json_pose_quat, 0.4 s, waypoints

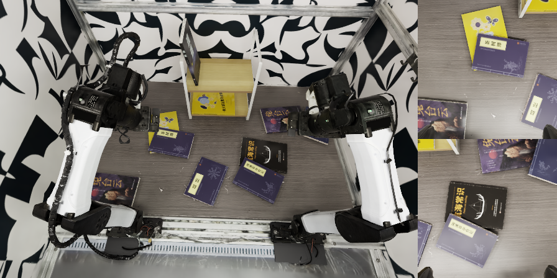R 255 -252 341, 45 -1 -90, -1 -100 0, 90. L 254 250 342, 46 1 -89, 0 -100 -1, 90. Camera -125 38 904, 50 0 -86, 3 -100 2
{"right": {"position": [0.255, -0.252, 0.341], "rotation": [0.002, 0.973, -0.006, 0.229], "gripper": 0.090}, "left": {"position": [0.254, 0.250, 0.342], "rotation": [0.003, -0.972, 0.001, -0.235], "gripper": 0.090}}

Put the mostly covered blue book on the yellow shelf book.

{"right": {"position": [0.254, -0.217, 0.305], "rotation": [-0.008, 0.970, 0.122, 0.209]}, "left": {"position": [0.259, 0.216, 0.302], "rotation": [-0.045, -0.959, 0.202, -0.192]}}
